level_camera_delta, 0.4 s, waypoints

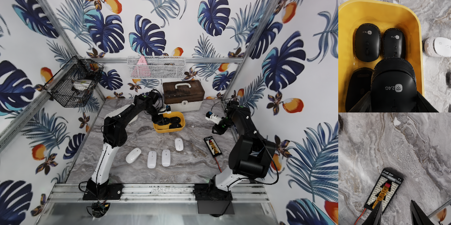R 302 662 385, -18 97 17, 70 1 71, 39. L -51 696 484, 51 86 -6, 13 -15 -98, 59. Camera 796, 0 78 63, 100 0 0

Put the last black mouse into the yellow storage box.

R500500500500500500501 L500545490496501503460
